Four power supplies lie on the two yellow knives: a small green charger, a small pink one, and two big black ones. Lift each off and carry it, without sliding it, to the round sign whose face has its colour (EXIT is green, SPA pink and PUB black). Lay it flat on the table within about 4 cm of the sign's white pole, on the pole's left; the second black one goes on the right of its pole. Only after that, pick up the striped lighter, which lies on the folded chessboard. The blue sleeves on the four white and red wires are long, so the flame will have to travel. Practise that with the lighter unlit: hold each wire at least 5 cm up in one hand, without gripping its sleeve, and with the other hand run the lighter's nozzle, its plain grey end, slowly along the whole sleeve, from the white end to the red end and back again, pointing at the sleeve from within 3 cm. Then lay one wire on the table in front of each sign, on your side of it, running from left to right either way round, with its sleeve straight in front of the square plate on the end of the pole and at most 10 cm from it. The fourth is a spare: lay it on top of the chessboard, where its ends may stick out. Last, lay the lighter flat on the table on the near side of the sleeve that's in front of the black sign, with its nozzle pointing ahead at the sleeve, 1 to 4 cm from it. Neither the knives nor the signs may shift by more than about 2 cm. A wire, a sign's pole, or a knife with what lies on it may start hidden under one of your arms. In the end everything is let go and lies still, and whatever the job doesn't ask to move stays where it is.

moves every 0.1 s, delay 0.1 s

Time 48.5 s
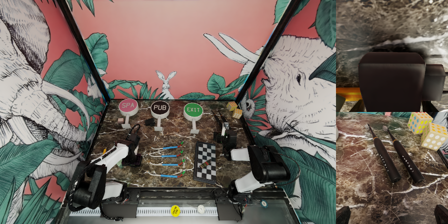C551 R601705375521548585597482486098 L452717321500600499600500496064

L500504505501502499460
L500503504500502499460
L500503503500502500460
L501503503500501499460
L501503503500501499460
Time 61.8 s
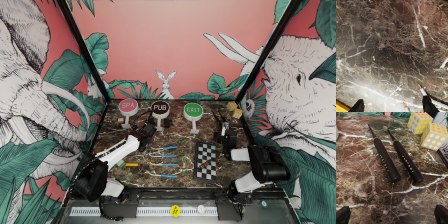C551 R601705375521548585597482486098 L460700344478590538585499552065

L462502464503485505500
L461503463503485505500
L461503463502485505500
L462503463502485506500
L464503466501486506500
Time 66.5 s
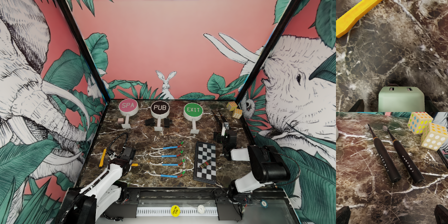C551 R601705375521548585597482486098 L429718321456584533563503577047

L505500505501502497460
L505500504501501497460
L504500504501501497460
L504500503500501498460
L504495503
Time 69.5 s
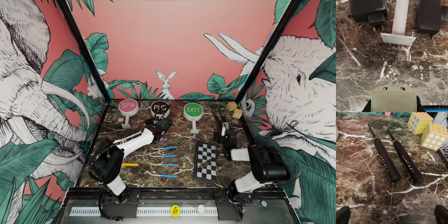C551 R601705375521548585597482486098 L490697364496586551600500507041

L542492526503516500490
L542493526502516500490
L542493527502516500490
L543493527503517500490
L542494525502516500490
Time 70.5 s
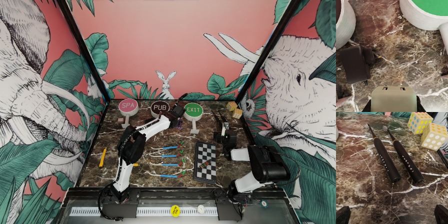C551 R601705375521548585597482486098 L519695386517585551595498470041

L535499516500515502490
L527500510499512502490
L521501507499510502490
L519501505499509502490
L517501505500507502490
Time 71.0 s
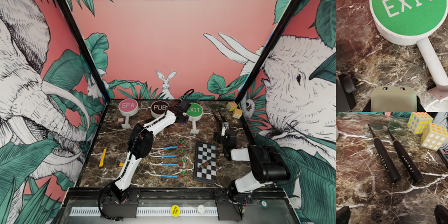C551 R601705375521548585597482486098 L531695393525584547590498456041

L515501504500506502490
L512502503500505502490
L511501503500505502490
L511501503500504502490
L511501503500504501490
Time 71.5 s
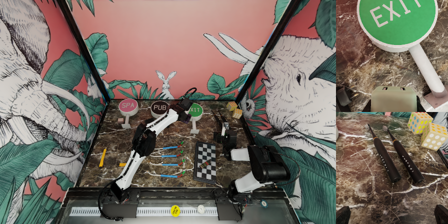C551 R601705375521548585597482486098 L535695396528585545586499449041

L508502501
L507502499
L506502499
L506500500
L505501500
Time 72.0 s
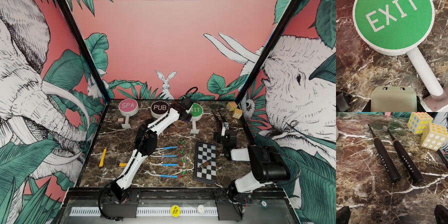C551 R601705375521548585597482486098 L537695397529585545585499447041

L505501499
L505501499
L505501499
L504501499
L502501500
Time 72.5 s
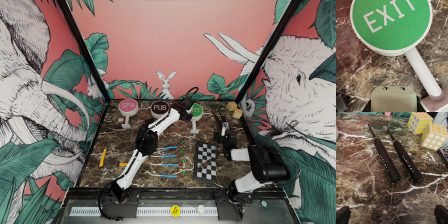C551 R601705375521548585597482486098 L538695397529585544585499447041

hold
L499499502
L499499502
L498499501
L498500501
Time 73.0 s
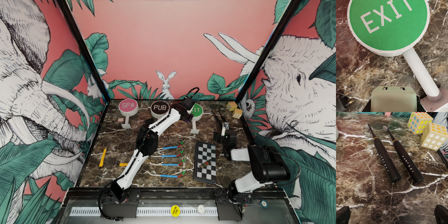C551 R601705375521548585597482486098 L539695397529585544584499446041

L498501501
hold
L499505501
L500508501
L501523501500501501490
L502537501
L502536501
L502536502
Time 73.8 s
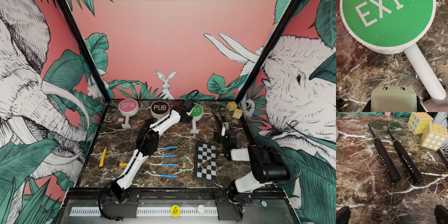C551 R601705375521548585597482486098 L538704396527587542584499446041

L504535505503501498490
L504531505503501498490
L504525505503501498490
L505520505503501498490
L503515504503501498490
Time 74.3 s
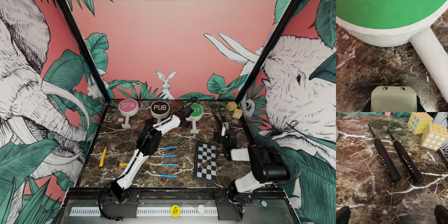C551 R601705375521548585597482486098 L538715396528586543584499446041

L502512502
L501509501
L502506501
L501505501
L500505501
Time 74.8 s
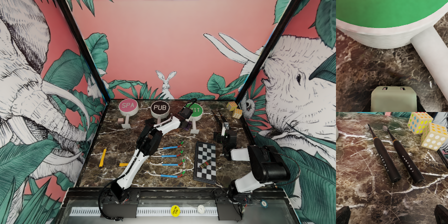C551 R601705375521548585597482486098 L539717396529585544584499446041

L500506500
L500506499
L500506499499501501514
L499505499499500501510
L499503499499500501510
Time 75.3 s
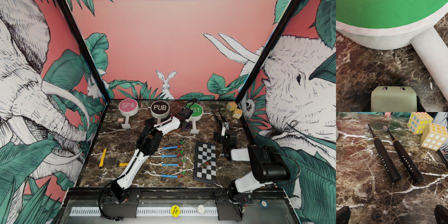C551 R601705375521548585597482486098 L539719396529585544584499446052

hold
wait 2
L500495500
L500491501
L501469501
L502448502
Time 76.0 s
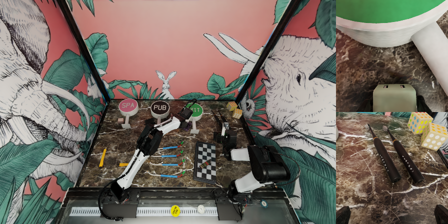C551 R601705375521548585597482486098 L539717396528586543584500445051

L501441501
L498444499
L494465494
L493481493497500502500
L494494493497500502500
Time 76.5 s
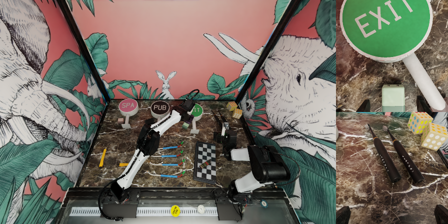C551 R601705375521548585597482486098 L540700399530584546584499446051

L495496494
L498493496
L499492497
L499492498
L499492498
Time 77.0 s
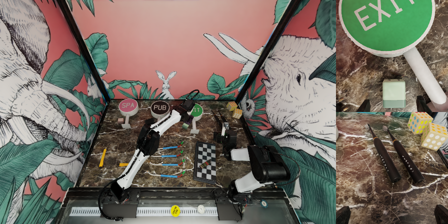C551 R601705375521548585597482486098 L539700397528585543584500446051

L500492499
L501491500
L501491500
L501492500
L501491501
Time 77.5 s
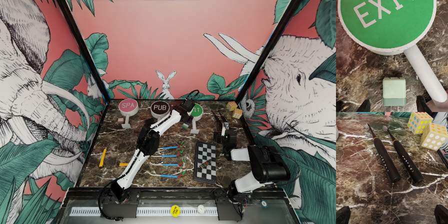C551 R601705375521548585597482486098 L539701397528586543584500446051

L501491501
L501492501
L501493500
L501496501
hold
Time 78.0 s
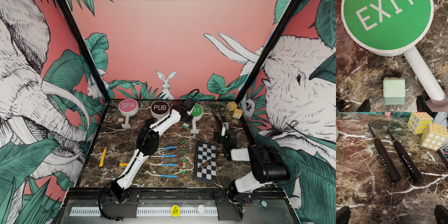C551 R601705375521548585597482486098 L539699397529585544584500446051

hold
hold
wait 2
R498498497499501500460 L497501498500502500478
R495495494498503501460 L493502494500503501478
R489491484495507502467 L484502486500508501488
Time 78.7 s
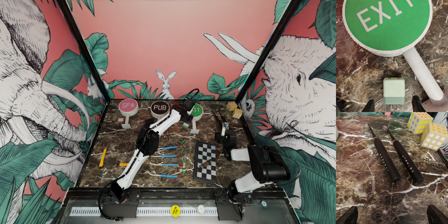C551 R601705375521549585597482486069 L539698397529585543584500445036

R483487477493511504488 L477501480500512501500
R480490469490516505494 L472498477501515499500
R481496464487520506500 L471495479502517498500
R484503458484523506500 L472497478502518498500
R487507454482525506500 L473499477502519498500
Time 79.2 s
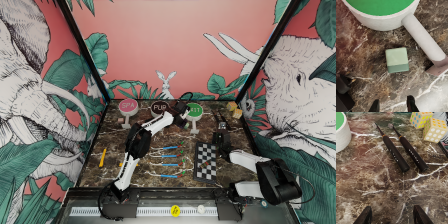C551 R588698367525557578597488478047 L526698386534587536575499433030

R489506451483526505500 L474503474502520499500
R490504450484526505500 L473505471501521500500
R491503449484525505500 L472505471501521500500
R492503448484525504500 L472504470501521500500
R491504448484525504500 L471505469500521500500
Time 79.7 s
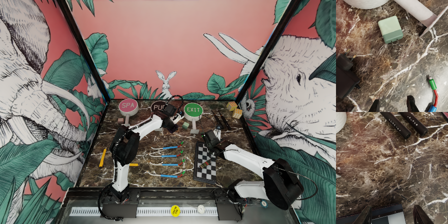C551 R578698354533571563592493460047 L515697376540587529560499420030

R491503447485525504500 L471506468500521500500
R491502448486525504500 L470509467499522500500
R489501448486524506500 L469513466498522500500
R487500448487523506500 L469516464497522501500
R488500449487522506500 L470519463497521501500
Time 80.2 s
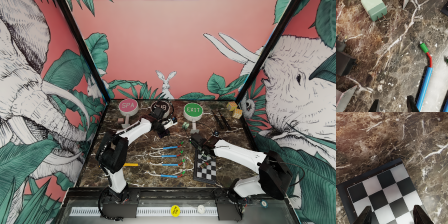C551 R568698340536582544581496441047 L502697366546586522542501409030

R496500460489518503500 L480517469497517501500
R498499464490516502500 L483515471496515500500
R498498468491514501500 L485514473496514500500
R496497469491512501500 L482515473496513500500
R498497473492510500500 L484514474495511500500
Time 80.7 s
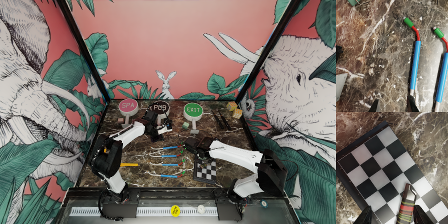C551 R561698329533589530569499428047 L494699359548587515526502403030

R501498475492509499500 L487513476495510500500
R503498478493508498500 L490512478495509500500
R504497480493506497500 L491512479495507500500
R504497482494506496500 L491512479495507500500
R504496483494505496500 L491512479494506500500
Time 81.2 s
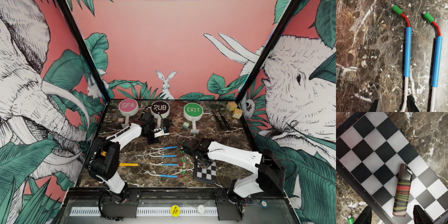C551 R558698323529593524563500422047 L490700355548587511517503402030

R505496484494504496500 L492511480494506500500
R507496485495504496500 L493511482494505499500
R508496486495503495500 L495510482494504499500
R509496488495502494500 L496510483494503499500
R510496489496501494500 L497509484494502499500
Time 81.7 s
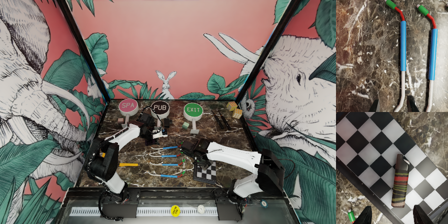C551 R556698321527594521559501419047 L488701353548587509513503401030

R511496491496501494500 L498509485494502499500
R511496491496500493500 L498510486494502500500
R511496491496500493500 L498510486493502500500
R511496491496500493500 L498510486493502500500
R511497492496500494500 L498509488494501499500
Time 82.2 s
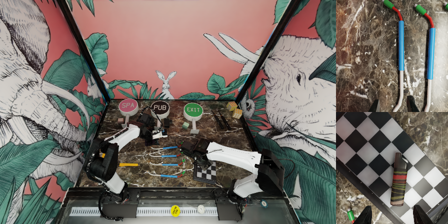C551 R556698320529594520559499419047 L488701352549587508512502401030

R509498494497500495500 L498507491495501500500
R507498496498500496500 L499505495
R504499498 L501502499
R502500499 L501502500
L501502501
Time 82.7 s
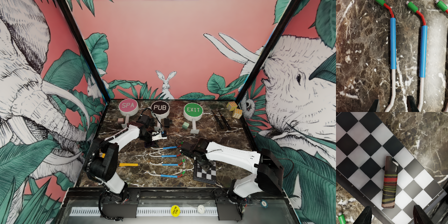C551 R558697318533593517559494419047 L487703349549587504511498401030

L501502502
L501501502
L501499502
L501498502
L501498502
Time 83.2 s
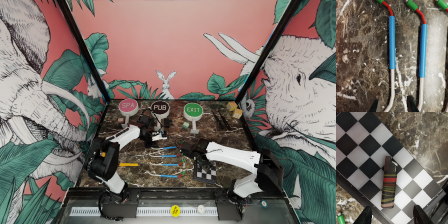C551 R559697318533593517559494419047 L487704349549587503511497401030

L501498502
L500498502
L500498502
L500498502
L500499501
L500499501
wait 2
R500504501500501501500 L501503500
R500507501500503501500 L502507500
R500521501499507502500 L505521500
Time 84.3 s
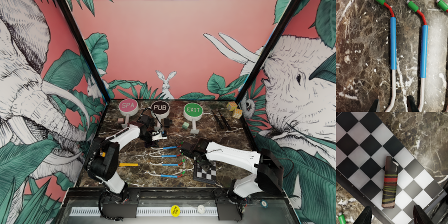C551 R558698319533593518559495419047 L488703350549587504511498401030

R500533502498510503500 L508536499500499500500
R499531501497509503500 L507537497
R497527501498507504500 L505535497
R494522501499505505500 L503529502
R496519500499503504500 L502526502
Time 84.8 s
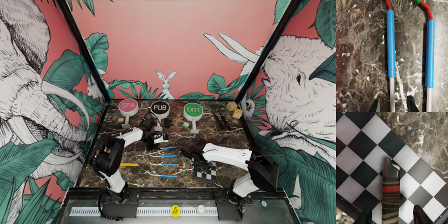C551 R559706319534593515553495415047 L490713349549587503510498401030

R497517499498503503500 L500526499
R498511499498502502500 L499520498
R498507499498502502500 L499515498
R500505498498502502500 L498511497
R500504497497502501500 L498510495
